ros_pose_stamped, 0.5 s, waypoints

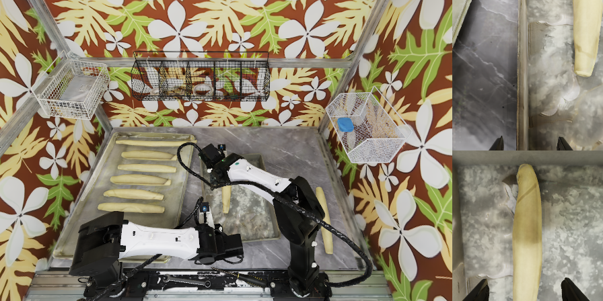R 364 -52 115, 48 -3 -88, 5 -100 6, 54. L 167 7 83, 66 8 -75, 13 -99 1, 43. Camera -118 -57 881, 63 0 -78, 0 -100 0
right_pose: {position: {x: 0.3640, y: -0.0516, z: 0.1154}, orientation: {x: 0.968, y: 0.030, z: 0.248, w: 0.025}}
right_gripper: {position: 0.0541}
left_pose: {position: {x: 0.1670, y: 0.0074, z: 0.0832}, orientation: {x: -0.933, y: -0.063, z: -0.353, w: 0.020}}
left_gripper: {position: 0.0426}

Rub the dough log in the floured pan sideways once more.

right_pose: {position: {x: 0.3720, y: -0.0563, z: 0.0628}, orientation: {x: 0.976, y: 0.027, z: 0.213, w: 0.043}}
right_gripper: {position: 0.0527}
left_pose: {position: {x: 0.1691, y: 0.0148, z: 0.0398}, orientation: {x: -0.933, y: -0.057, z: -0.353, w: 0.044}}
left_gripper: {position: 0.0418}
